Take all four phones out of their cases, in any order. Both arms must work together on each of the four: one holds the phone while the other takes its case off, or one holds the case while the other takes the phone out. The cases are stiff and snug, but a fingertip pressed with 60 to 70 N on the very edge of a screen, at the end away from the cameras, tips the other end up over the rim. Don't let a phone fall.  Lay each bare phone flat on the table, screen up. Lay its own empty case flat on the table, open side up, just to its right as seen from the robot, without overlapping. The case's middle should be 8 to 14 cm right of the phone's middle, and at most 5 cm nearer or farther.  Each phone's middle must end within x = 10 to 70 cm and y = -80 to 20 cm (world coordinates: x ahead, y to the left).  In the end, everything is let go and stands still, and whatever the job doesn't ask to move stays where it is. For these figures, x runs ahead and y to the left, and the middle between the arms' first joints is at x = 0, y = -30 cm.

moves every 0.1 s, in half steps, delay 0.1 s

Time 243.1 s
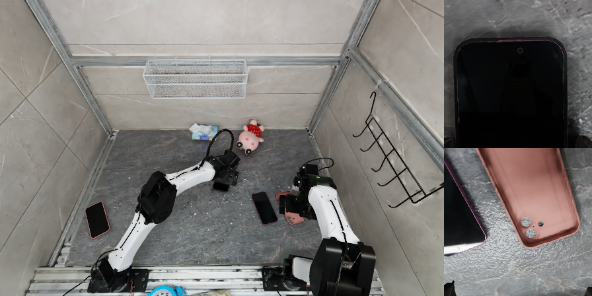C550 R571696334499600508599502483090 L503717386509591540597501476091

L498504497
L498504497
L498504497
L498502497
L498504497497500502464
L498504497497500502464
L498502497498500501481
L496502498498500501482
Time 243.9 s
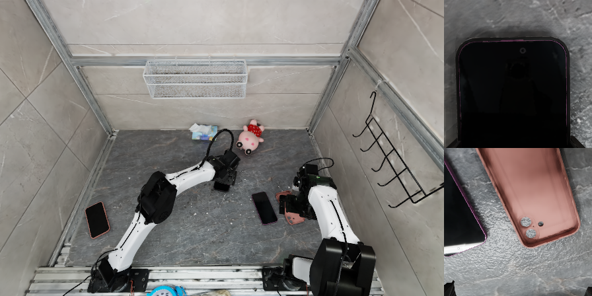C550 R571696334499600508599502483090 L503717386509591540597500476074

L496502498498500501482
L496502498498500501482
L492476491497504502490
L486448485497508502490
L476436470494516506490
L463422457492524507490
L449426440492534507490
L444428436497540502490
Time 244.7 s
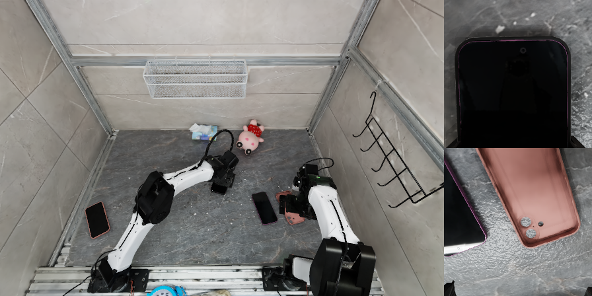C550 R571696334499600508599502483090 L499716381507594533595504469074

L461432458502534496490
L469434467506538490490
L476436470509540488490
L479436475509536488490
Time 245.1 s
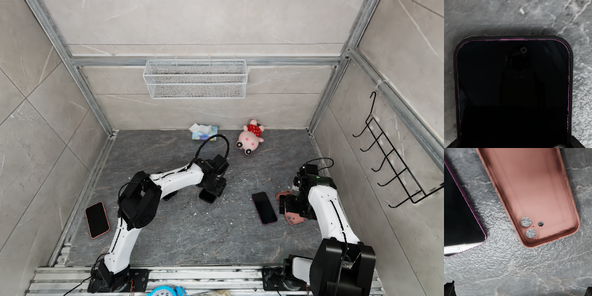C550 R571696334499600508599502483090 L489715369507597524588505453074

L478436471509540488490
L478438471510542485490
L482438478513536483490
L479438475513538483490
